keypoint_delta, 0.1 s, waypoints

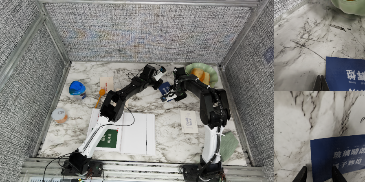R 237 908 567, -10 97 21, -44 -23 87, 38. L 168 909 693, 70 56 43, 52 0 -85, 0. Camera 933, 0 83 56, 100 0 0

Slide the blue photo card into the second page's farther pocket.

R499512501504502496500500503 L499521500498504497499505497
